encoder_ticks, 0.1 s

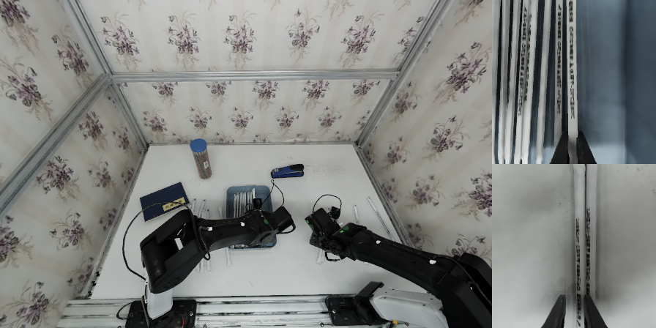R joints 31 76 30 -31 21 54, 218 -236 25, 39 -17 -90, -42 -91 -1, 16. L joints -60 110 69 -36 -21 -59, 248 6 31, 41 2 -91, 3 -100 -1, 6. Camera -60 51 789, 65 -1 -76, -2 -100 0
2399,2907,2387,1691,2283,2665,16,1370,3302,2834,1634,1812,1381,6

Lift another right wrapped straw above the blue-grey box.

2396,2929,2371,1722,2278,2651,16,1374,3308,2822,1649,1815,1384,4
